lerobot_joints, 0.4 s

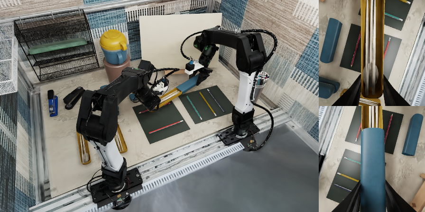R joints 2 102 85 -81 -28 -107, 296 -216 130, -15 48 -86, 96 27 -2, 45. L joints -44 86 70 -53 11 29, 221 45 135, 10 -37 -92, -96 -27 1, 41. Camera -382 294 851, 61 -28 -74, -42 -91 0
{"right_j1.pos": 2.1, "right_j2.pos": 102.4, "right_j3.pos": 84.8, "right_j4.pos": -80.6, "right_j5.pos": -28.4, "right_j6.pos": -106.7, "right_grip.pos": 48, "left_j1.pos": -43.9, "left_j2.pos": 86.4, "left_j3.pos": 69.6, "left_j4.pos": -52.8, "left_j5.pos": 10.9, "left_j6.pos": 28.5, "left_grip.pos": 43}

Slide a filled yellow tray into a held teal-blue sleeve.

{"right_j1.pos": 2.1, "right_j2.pos": 102.2, "right_j3.pos": 84.9, "right_j4.pos": -80.7, "right_j5.pos": -28.4, "right_j6.pos": -106.7, "right_grip.pos": 0, "left_j1.pos": -46.3, "left_j2.pos": 91.4, "left_j3.pos": 74.3, "left_j4.pos": -52.3, "left_j5.pos": 10.0, "left_j6.pos": 26.3, "left_grip.pos": 0}
